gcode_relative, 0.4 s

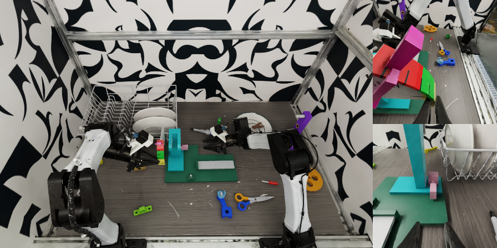R 419 -32 62, -1 96 -26, 100 1 0, 31. L 247 170 220, -5 -92 -38, -99 -2 16, 4. Camera -125 73 887, 63 -2 -78, -1 -100 1

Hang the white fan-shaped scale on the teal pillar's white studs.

T1 G91 G1 X0.0 Y0.0 Z0.0 A0.0 B0.0 C0.0 S31.6
T2 G91 G1 X0.4 Y-8.8 Z-0.2 A0.0 B0.0 C0.0 S0.0
